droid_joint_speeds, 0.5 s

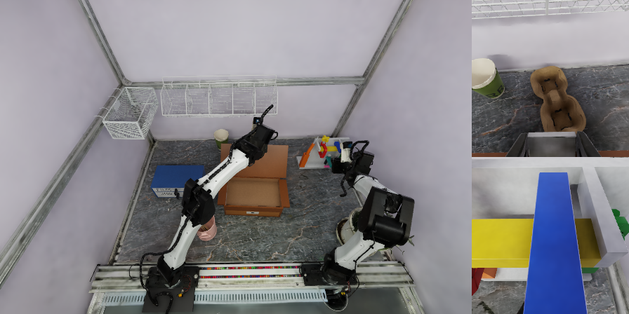R joints -23 99 59 6 -21 -12, 464 -439 140, 86 1 -52, 1 -100 -1, 28. L joints -42 132 132 -40 -32 -22, 512 -39 238, 83 -5 -55, -7 -100 -1, 40. Camera -115 52 888, 63 0 -77, -1 -100 -1

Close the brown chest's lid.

[-0.04, -0.22, -0.12, -0.14, -0.03, -0.04, 0.69, 0.00, -0.01, -0.01, 0.01, 0.01, 0.01, 0.46]
